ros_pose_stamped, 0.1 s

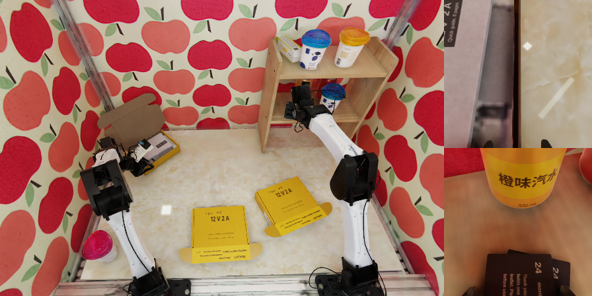R 621 -240 224, 77 -25 -59, -29 -96 2, 61. L 488 413 51, 47 -51 -72, -73 -68 1, 32. Camera -132 100 888, 64 -1 -77, -3 -100 -1
right_pose: {position: {x: 0.6212, y: -0.2403, z: 0.2235}, orientation: {x: 0.882, y: -0.126, z: 0.447, w: 0.078}}
right_gripper: {position: 0.0609}
left_pose: {position: {x: 0.4884, y: 0.4131, z: 0.0508}, orientation: {x: 0.851, y: -0.369, z: 0.341, w: 0.151}}
left_gripper: {position: 0.0318}

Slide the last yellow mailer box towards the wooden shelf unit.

right_gripper: {position: 0.0614}
left_pose: {position: {x: 0.4884, y: 0.4133, z: 0.0506}, orientation: {x: 0.852, y: -0.369, z: 0.341, w: 0.151}}
left_gripper: {position: 0.0281}
